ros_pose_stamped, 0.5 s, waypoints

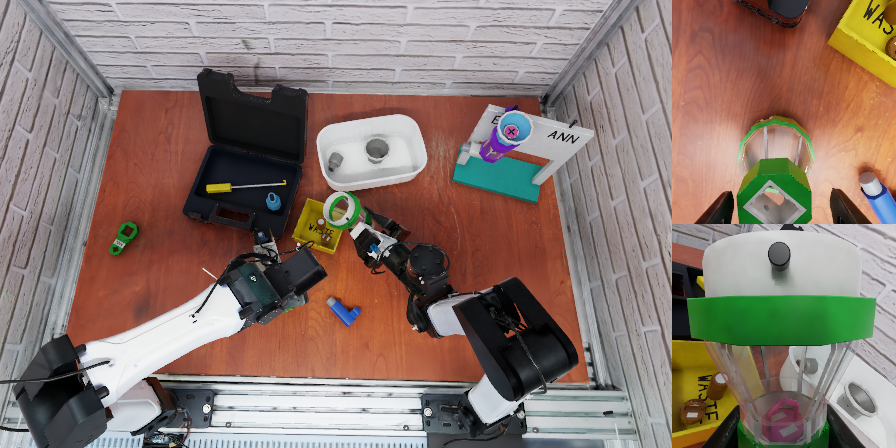R 365 -80 114, 74 65 -15, 64 -62 45, 44. L 225 82 93, 28 4 -96, 23 -97 3, 61. Camera 67 -30 911, 34 0 -94, 2 -100 1
right_pose: {position: {x: 0.3647, y: -0.0802, z: 0.1140}, orientation: {x: -0.626, y: -0.427, z: -0.648, w: 0.082}}
right_gripper: {position: 0.0440}
left_pose: {position: {x: 0.2251, y: 0.0816, z: 0.0929}, orientation: {x: -0.983, y: -0.118, z: -0.141, w: 0.002}}
left_gripper: {position: 0.0613}

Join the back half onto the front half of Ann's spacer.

right_pose: {position: {x: 0.3650, y: -0.0796, z: 0.1139}, orientation: {x: -0.626, y: -0.425, z: -0.648, w: 0.081}}
right_gripper: {position: 0.0000}
left_pose: {position: {x: 0.2250, y: 0.0851, z: 0.0811}, orientation: {x: -0.984, y: -0.123, z: -0.129, w: 0.019}}
left_gripper: {position: 0.0617}
